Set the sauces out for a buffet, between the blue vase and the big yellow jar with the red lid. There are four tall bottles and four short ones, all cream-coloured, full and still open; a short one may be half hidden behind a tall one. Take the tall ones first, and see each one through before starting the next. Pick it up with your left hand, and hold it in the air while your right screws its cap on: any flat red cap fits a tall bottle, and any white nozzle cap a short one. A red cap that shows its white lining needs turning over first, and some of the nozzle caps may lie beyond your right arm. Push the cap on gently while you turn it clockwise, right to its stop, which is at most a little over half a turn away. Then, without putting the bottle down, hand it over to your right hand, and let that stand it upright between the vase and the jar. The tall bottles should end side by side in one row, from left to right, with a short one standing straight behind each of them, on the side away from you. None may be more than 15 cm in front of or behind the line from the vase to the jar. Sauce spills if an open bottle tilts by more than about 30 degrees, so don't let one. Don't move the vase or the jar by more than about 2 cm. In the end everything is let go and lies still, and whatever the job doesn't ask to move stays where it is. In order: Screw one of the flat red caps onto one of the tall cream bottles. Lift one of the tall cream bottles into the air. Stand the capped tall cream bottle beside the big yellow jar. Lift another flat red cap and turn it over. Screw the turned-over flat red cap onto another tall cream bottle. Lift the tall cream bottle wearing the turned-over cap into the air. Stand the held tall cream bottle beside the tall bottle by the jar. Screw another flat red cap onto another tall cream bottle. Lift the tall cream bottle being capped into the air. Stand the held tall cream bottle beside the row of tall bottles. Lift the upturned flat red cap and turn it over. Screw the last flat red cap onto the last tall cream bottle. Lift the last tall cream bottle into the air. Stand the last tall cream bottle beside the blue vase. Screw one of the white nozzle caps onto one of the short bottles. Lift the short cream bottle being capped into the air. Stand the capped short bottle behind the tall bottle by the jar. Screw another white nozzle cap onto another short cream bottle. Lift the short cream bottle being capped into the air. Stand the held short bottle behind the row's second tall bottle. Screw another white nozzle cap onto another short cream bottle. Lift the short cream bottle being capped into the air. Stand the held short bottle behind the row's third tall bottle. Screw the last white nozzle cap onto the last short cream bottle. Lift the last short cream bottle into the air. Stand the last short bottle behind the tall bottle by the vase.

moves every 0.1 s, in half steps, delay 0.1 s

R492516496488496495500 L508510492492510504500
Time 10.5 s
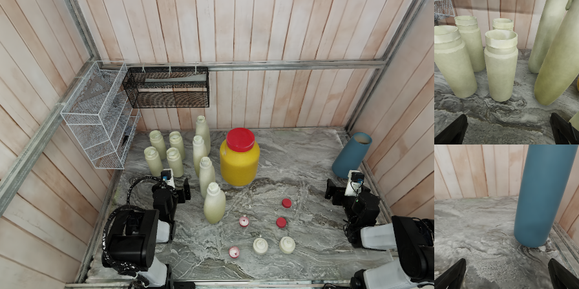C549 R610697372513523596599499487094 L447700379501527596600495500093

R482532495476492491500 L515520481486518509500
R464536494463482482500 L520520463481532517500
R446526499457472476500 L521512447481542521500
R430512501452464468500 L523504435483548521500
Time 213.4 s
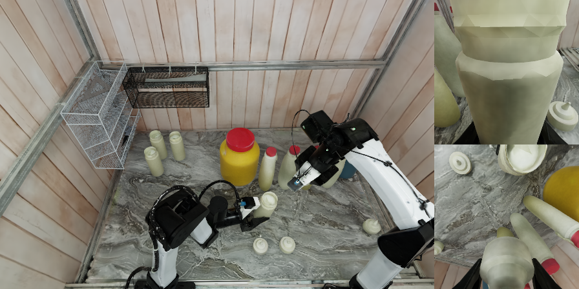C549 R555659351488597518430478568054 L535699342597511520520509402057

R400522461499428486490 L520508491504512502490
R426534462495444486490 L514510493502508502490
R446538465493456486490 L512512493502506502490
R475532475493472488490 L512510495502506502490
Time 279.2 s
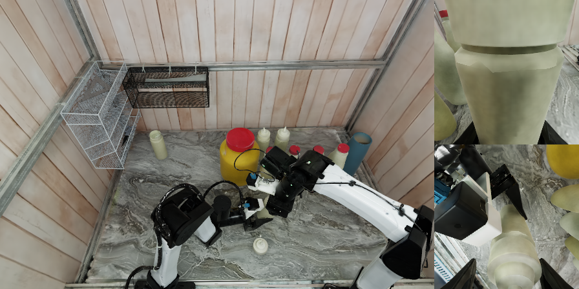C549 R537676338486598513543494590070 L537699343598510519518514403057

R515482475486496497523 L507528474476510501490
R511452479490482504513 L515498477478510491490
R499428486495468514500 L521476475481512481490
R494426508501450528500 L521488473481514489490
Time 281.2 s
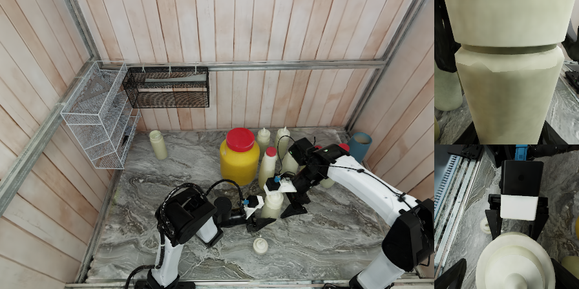C549 R538679339442580481477506597093 L539696341599503515515500401057

R488508505506494506500
R488508505506494506500
R490506504506494506500
R492504502504496504500
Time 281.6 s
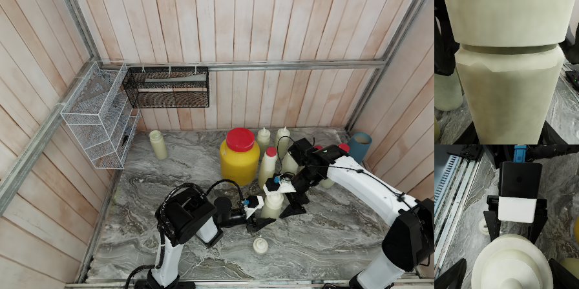C549 R537680339441579482475504597093 L539696341599503515515501401057

R494502502
hold
hold
hold
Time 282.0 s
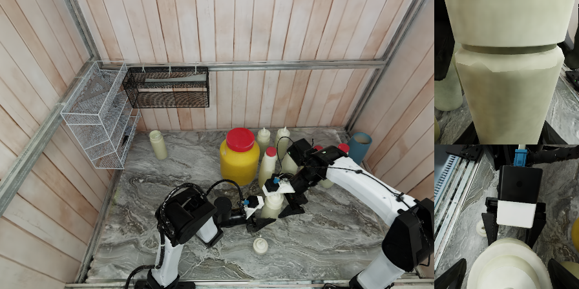C549 R536680340440578482474502596093 L539696341599503515515501401057

hold
R502502498498500498460
R502502498498500498460
R502502498498500498460
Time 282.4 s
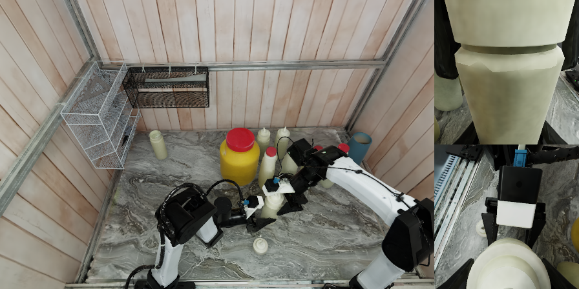C549 R536680340440578483474501596058 L539696340599503514514501401057

R502502500498500500460
R502502500498500500460
R502502500498500500460
hold
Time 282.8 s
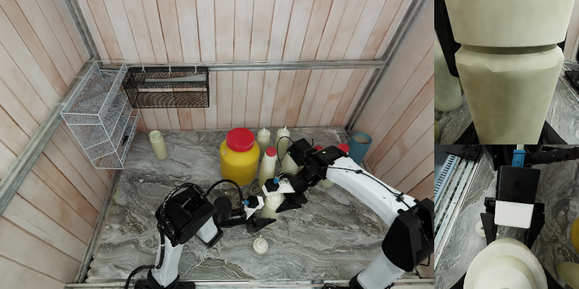C549 R536680340440578483474501596057 L539696340599503514514501401057

R500498500 L498504500496500500490
R498494500500500502490 L498510500494500502490
R498494500 L498514500494500504534
R496492500 L498516498494500504534
R496492500500500504490 L498518498492500506529
R496490502 L498520498492500506500
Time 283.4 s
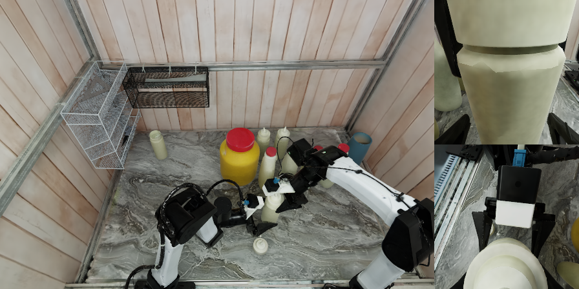C549 R536680340440578482474502596057 L539696340599503514514501401088

R514476499498502502490 L486514493494502504500
R534460494496506498490 L473506489496504502500
R557426509498528498490 L448510497494496504500
R575394528502550498490 L426514506492490504500
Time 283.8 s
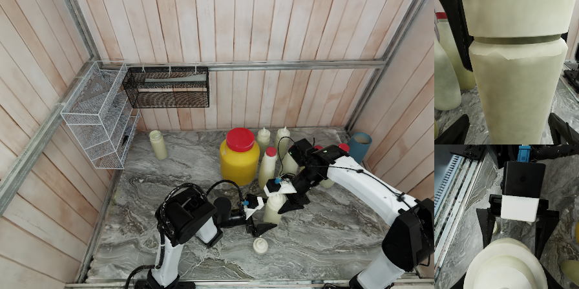C549 R540678339441579481476506597057 L537697340599504514514500401089

R588364540508574500490 L411514526490480504500
R592348540510588498490 L408514538490474504500
R598352539506598496490 L408514544488470505500
R602362541502602496490 L410514546488466505500
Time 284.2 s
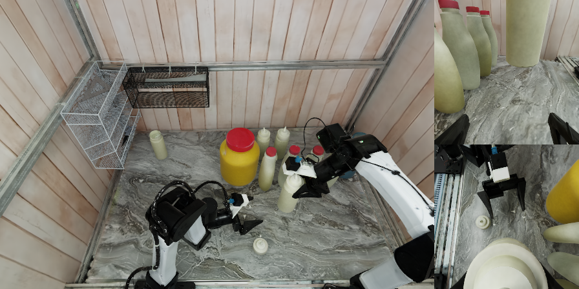C549 R551660345437578503508502600057 L524699345596507526527498404089

R609372551502608498490 L410516550486462505500
R613376557504612500490 L406520553486460505500
R616368573514616503490 L403524559486456505500
R616356589524618509490 L401528561486452505500
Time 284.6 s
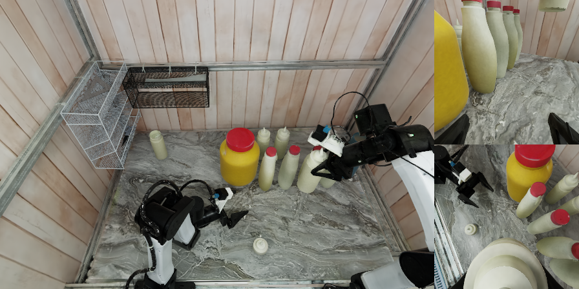C549 R567637353448577537559501580057 L508700356588509546547495412089

R616374615529614513490 L403526563488452505500
R617398635527612515490 L403524567488450505500
R612438655523600515490 L401524569490450504500
R606458669525590515490 L401528567490450504500
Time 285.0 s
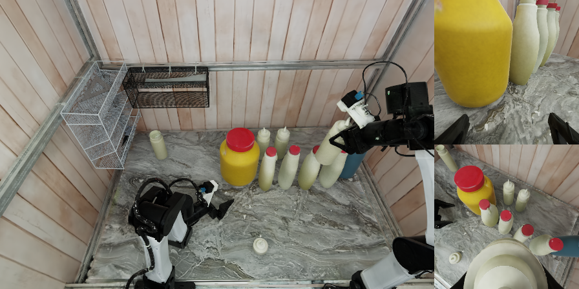C549 R579624366467572561588500548057 L496701365576511564565495424089

R594486670525572513490 L401530567488450505500
R582500666525558511490 L401534569488452505500
R564510659526542509490 L399538569488452503500
R550514656528530505490 L397544565486454503500
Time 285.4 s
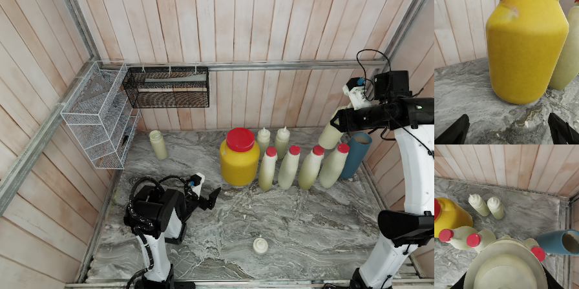C549 R591635391483574565598507518057 L480701378556511582583497444089

R533524651530514501490 L395544559486454503500
R523536647532502496490 L393538557488454501500
R506554634530488493490 L393540555488454501500
R492572623526474491490 L390544553486452501500
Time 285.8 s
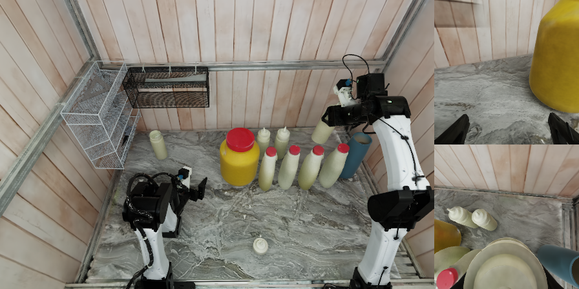C549 R592648407483575564598508516057 L466703387538511592592497462089

R477578611523462489490 L390546551488452501500
R469576604525454487490 L390546549488452501500
R466580590523450487490 L390548551488454501500
R464586582521450489490 L390546551488456501500
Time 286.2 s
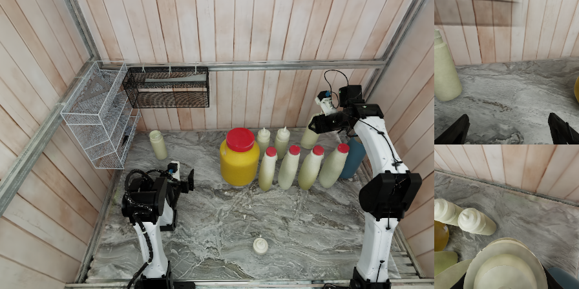C549 R588669418473577558594507534057 L451705397517511598599499483089

R471584571520458491490 L392546553490460500500
R479580565518466491490 L394552551490462500500
R489542555524478493490 L404554551490466500500
R492510548528486495490 L412554548490470498500
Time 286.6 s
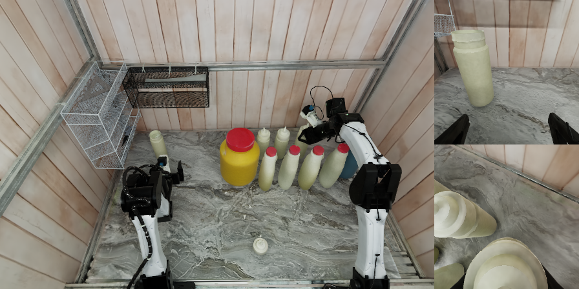C549 R584694424464581546584507553057 L434706408496509600600500504089

R496490540526492497490 L432544543492478498500
R498486534522496497490 L448538537492482498500
R501488528518498497490 L465536520492488498500
R501492522514500497490 L476534509490492498500
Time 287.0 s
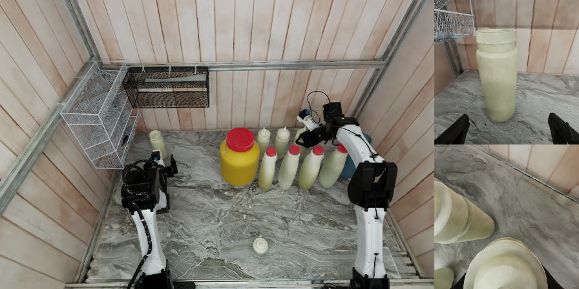C549 R583696426462579548582505557057 L426706416487505599599501513089

R503502516508502498490 L482538499488494497500
R506510510504502496490 L484538497488496497500
R506510508 L486538497488496497500
R506510508 L486538497488496497500
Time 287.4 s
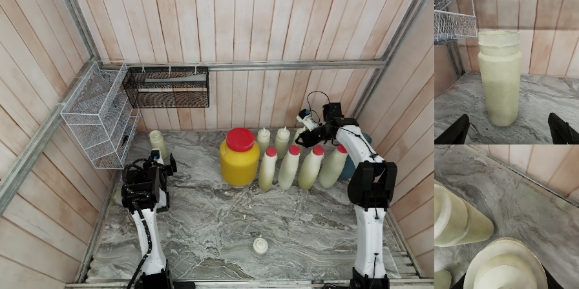C549 R583696426462579549582504557057 L426707417486505599599501513089

R506510508 L488538497488496497500
R506510508 L488538497488496497500
R506510508502504496490 L490534494490496496500
R506510506502504496490 L492522496494498498500
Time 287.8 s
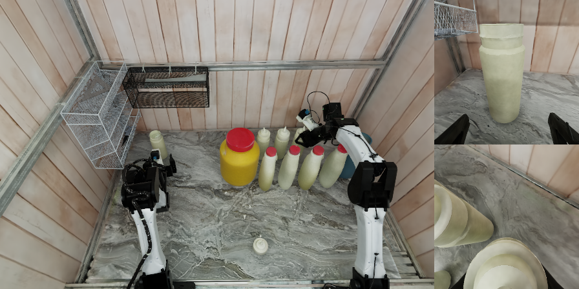C549 R583696427462578549581504558057 L425709416486508599599501514089

R508510506500504496490 L496510498
R508508504500504496490
R508508500498504496490
R508508500498504496490
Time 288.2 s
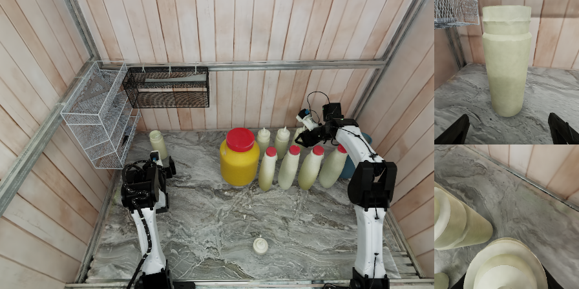C549 R583696427461578550581503558057 L424712416485511598599500515089

R508508500498504496490
R508508500498504496490
R508508500
R506508500
R506508498
R506508498 L502496500
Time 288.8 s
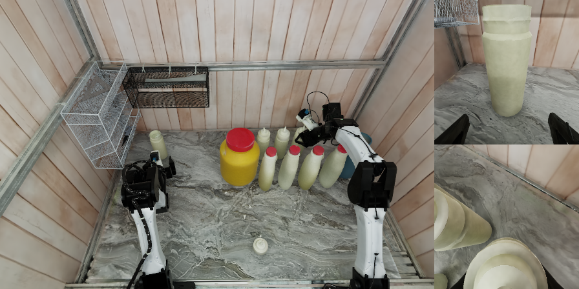C549 R583696428462578551582502557057 L424712416485511598599500515089

R506508498
R506508498 L502496500
R506508498 L502496500
R506508498
R506508498
R506508498
R506508498
R506508498
R506508498
R506508498
R506508498
R506508498498502498518
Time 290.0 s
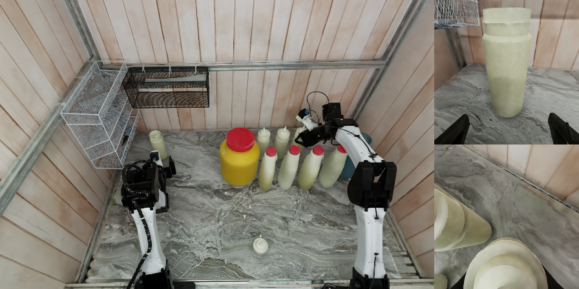C549 R583696428462578551582502557057 L424711416485510598599500515089

R506508498498502498518
R506508498498502498516
R498490504
R496476510508498504500
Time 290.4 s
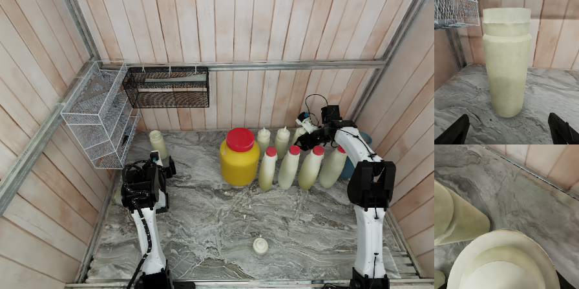C549 R584700426465581548583503556073 L424711416485510598599500515089

R494476510508498504500
R498470504506498504500
R500466498504498504500
R505444488
R509424476502496504500
R515398469504500504500
R520372465506502506500
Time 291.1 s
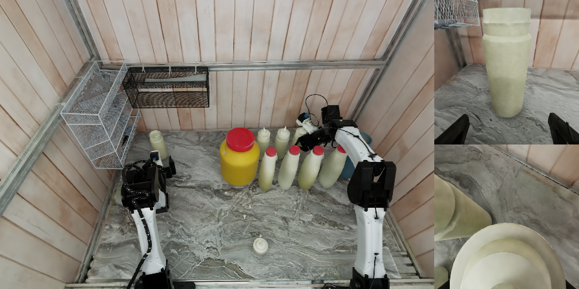C549 R585699424466583544583505555073 L424711416485510598599500515089

R502346464510506508500
R480332463512510509500
R456332450512512509500
R439338439508514510500
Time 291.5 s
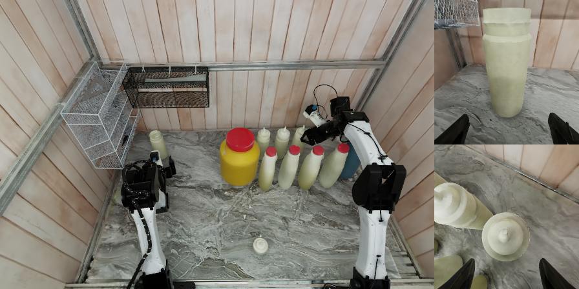C549 R586682420466580549586505551073 L424711416485510598599500515089

R420348418508506500500
R415356404510500492500
R418384380509484476500
R425408363508472464500
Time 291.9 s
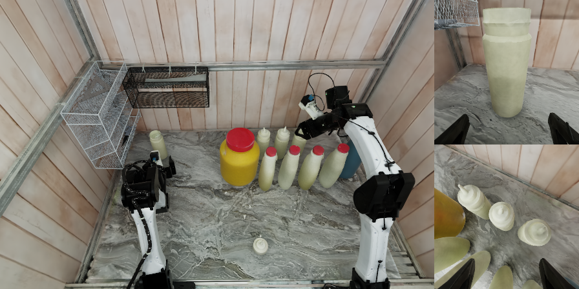C549 R573665410467579551586503552073 L424711416485510598599500515089

R433454351504460452500
R437488347501450446500
R441518351500446448500
R445528358498446452500
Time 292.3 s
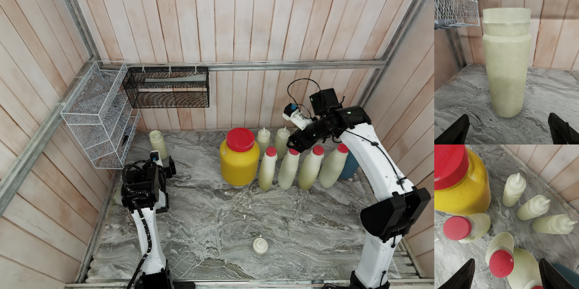C549 R558658388472585545571487569073 L424711416485510598599500515089

R448540366496446460500
R448548370494446464500
R454568372488444467500
R456578374484444467500
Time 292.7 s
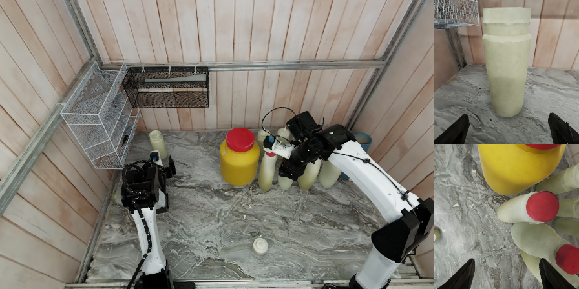C549 R546669363479593530541481589073 L424711416485510598599500515089

R456592376482442469500
R454600376480440469500
R450606378483436473500
R442604383485432477500
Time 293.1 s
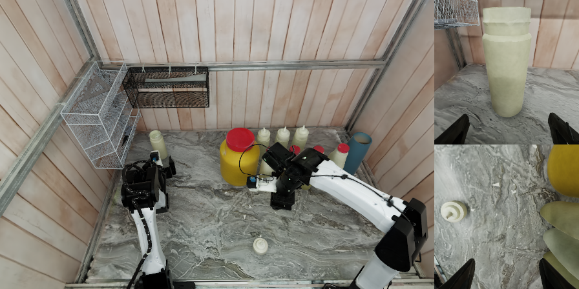C549 R537686342489599511508490599073 L424711416485510598599500515089

R447606394489438481500
R453606404489444483500
R470594427491458486500
R481576447494468490500
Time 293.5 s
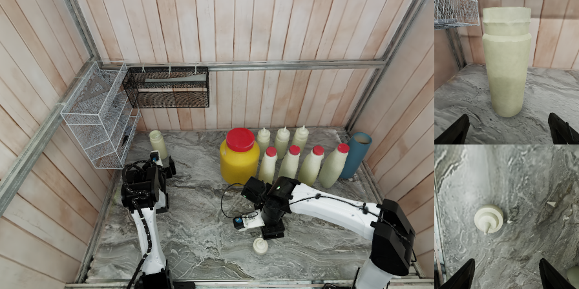C549 R529701326496600502481497598073 L424711416485510598599500515089

R494552468496480494500
R503538480496486496500
R507522486496492496500
R509516488496494496500
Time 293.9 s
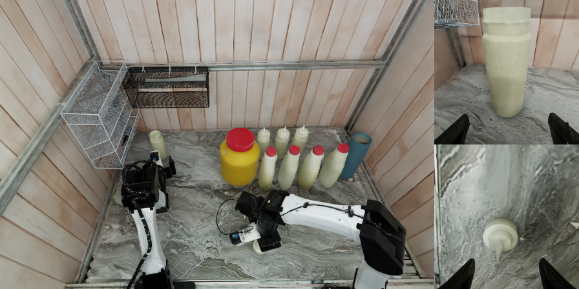C549 R528709322498600501472498596073 L424711416485510598599500515089

R509510488496494494500
R511510487496494494500
R511510485496494494500
R511510485496494494500
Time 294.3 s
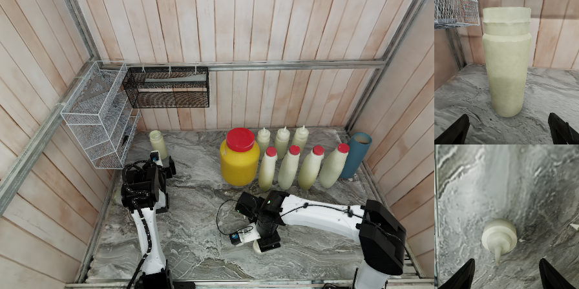C549 R527709322498600501472498596073 L424711416485510598599500515089

R509508488496494494500
R508504492496496496500
R506502494
R506500494
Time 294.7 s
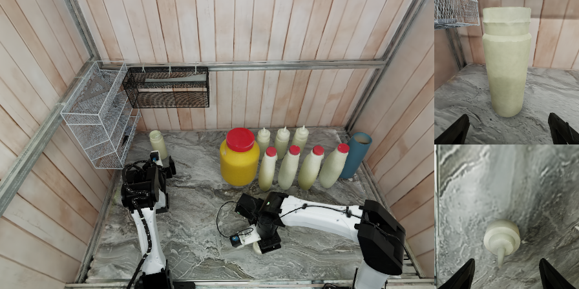C549 R528710321499600501469499595073 L424711416485510598599500515089

R506500496
R504500496
hold
hold
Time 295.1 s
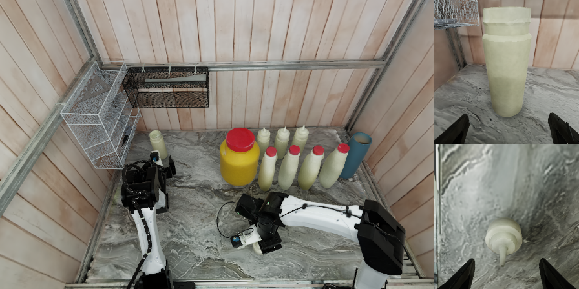C549 R528710321500600500469500595073 L424711416485510598599500515089

hold
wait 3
R496504500 L498502508
R494510502502500502500 L497502516
R492522500 L494502536504498500500
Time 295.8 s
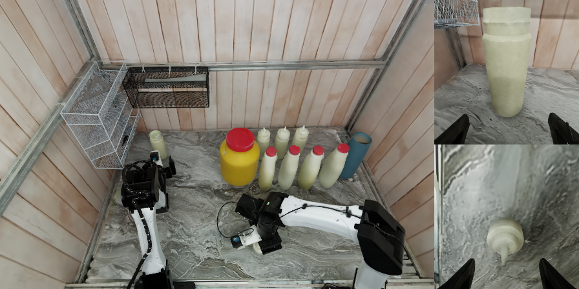C549 R528711320500600499469501595073 L424711416485510598599500515089

R490534498504498504500 L491504555
R488542499504498506500 L487512567504498500500
R488544501504498506500 L485522565502498500500
R486538505504498506500 L487528557
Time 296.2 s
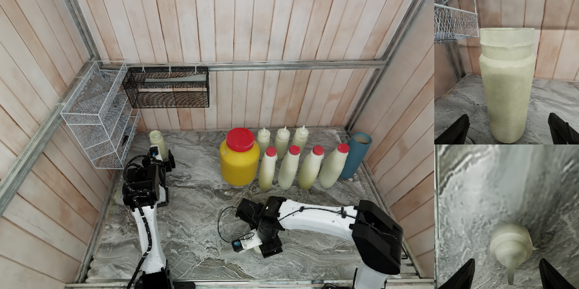C549 R530717318502600498468502595073 L422708425485503599599501515089

R484530507504498506500 L488526549500498500500
R484520507504500506500 L492524534
R486512505 L493524524
R488506505 L495524514
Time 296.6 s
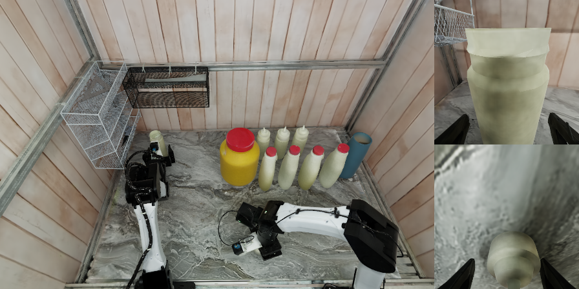C549 R530721318501600498468502595073 L421708431485500599599501515089

R488504505 L494522510
R488502505 L494524508
R488500505 L494524506
R490500504 L496522506
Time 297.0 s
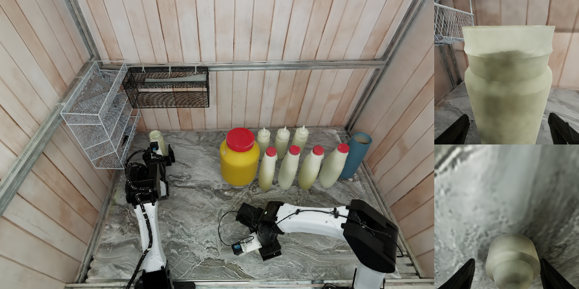C549 R530721319501600499468502595073 L421708431485501599599501515089

R490500504 L496520504
R492500502 L496514502
R494500502 L496504502
hold
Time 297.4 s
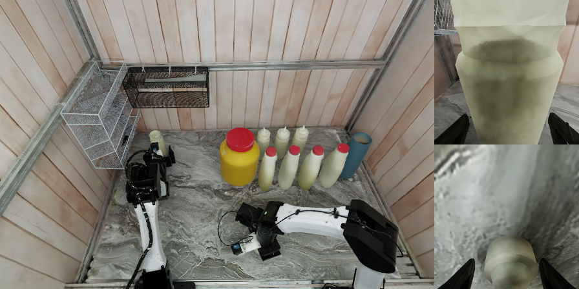C549 R529721319500600499468500595073 L421711432485503599599501515089

hold
hold
hold
R500500500500500498460 L500498500502500500460
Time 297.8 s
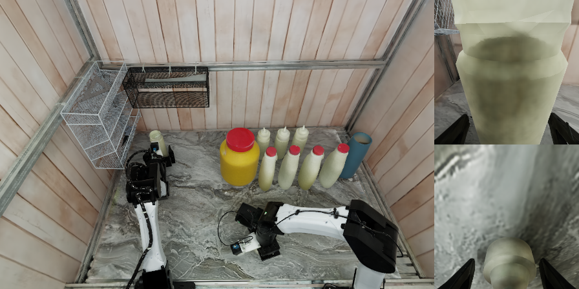C549 R528721319499600500468500595073 L421711432484503599599501516089

R502500500500500498460 L500498500502500500460
R502500500500500498460 L500498500502500500460
R500500502500500498460 L500498500502500500460
R500500502500500498460 L502498500502500500460
